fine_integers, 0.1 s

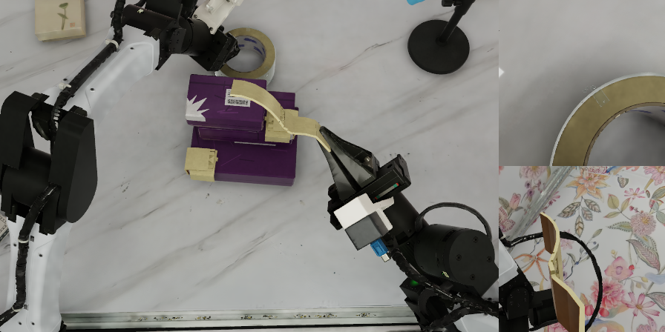R 231 -87 315, 62 64 45, 36 -74 56, 2. L 531 37 60, 42 -46 -78, -71 -70 4, 52. Camera -1 5 851, 35 -1 -94, -2 -100 0
23107,-8743,31505,-11827,-10803,-25845,162,53144,3684,5990,25190,-10350,8556,5162

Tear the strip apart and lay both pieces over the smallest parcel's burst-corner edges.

23119,-8755,31506,-11837,-10794,-25850,0,53214,3961,11132,24605,-8401,8742,5170
